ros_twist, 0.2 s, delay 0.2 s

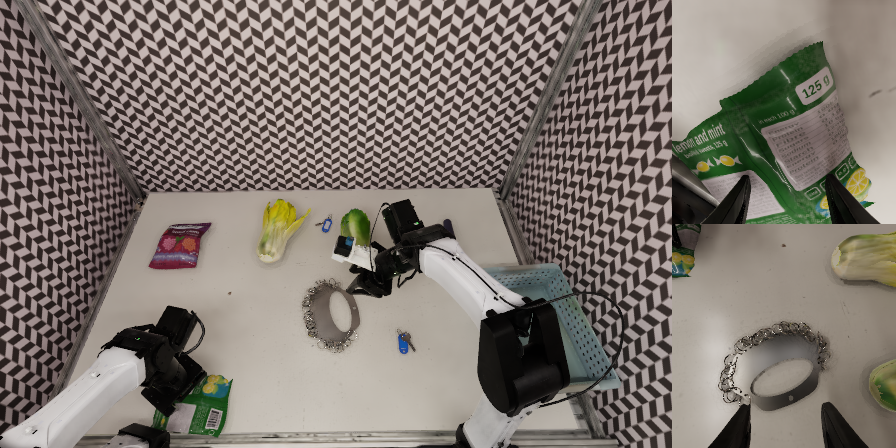R 334 -84 148, 11 65 -75, 98 -17 -1, 48. L 132 278 28, -1 2 -100, 82 -57 -1, 56. Camera -109 -48 883, 64 0 -77, -1 -100 -1

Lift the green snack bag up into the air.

right_twist: {linear: {x: 0.000, y: 0.000, z: 0.000}, angular: {x: 0.00, y: 0.00, z: 0.00}}
right_gripper: {position: 0.048}
left_twist: {linear: {x: 0.045, y: -0.033, z: 0.002}, angular: {x: 0.01, y: 0.01, z: -0.26}}
left_gripper: {position: 0.056}
